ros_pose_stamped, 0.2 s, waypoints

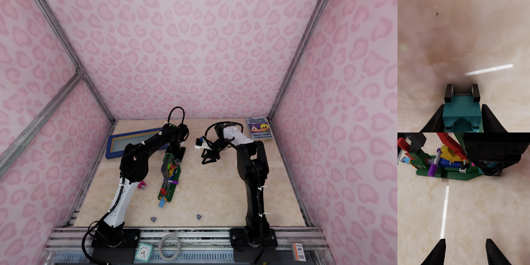R 361 -93 87, -24 66 -71, 96 5 -27, 49. L 394 63 28, -9 1 -100, -22 -98 1, 44. Camera -114 -80 884, 64 1 -77, 0 -100 -2
right_pose: {position: {x: 0.3609, y: -0.0931, z: 0.0873}, orientation: {x: -0.671, y: -0.637, z: -0.152, w: 0.346}}
right_gripper: {position: 0.0486}
left_pose: {position: {x: 0.3936, y: 0.0633, z: 0.0277}, orientation: {x: -0.993, y: 0.110, z: 0.048, w: 0.000}}
left_gripper: {position: 0.0437}

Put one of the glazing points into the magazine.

right_pose: {position: {x: 0.3609, y: -0.0930, z: 0.0875}, orientation: {x: -0.671, y: -0.637, z: -0.153, w: 0.347}}
right_gripper: {position: 0.0491}
left_pose: {position: {x: 0.3948, y: 0.0643, z: 0.0370}, orientation: {x: -0.993, y: 0.110, z: 0.049, w: 0.003}}
left_gripper: {position: 0.0423}
